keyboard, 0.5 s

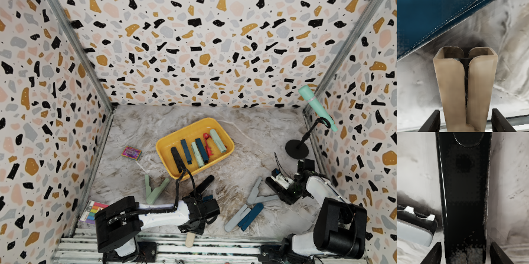R 392 962 319, -8 99 11, 79 -1 62, 47. L -29 962 185, 0 100 0, 97 0 -24, 48. Camera 986, 0 82 57, 100 1 0

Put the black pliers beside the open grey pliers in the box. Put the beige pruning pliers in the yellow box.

R> r18 w1 x47 L> r18 x48
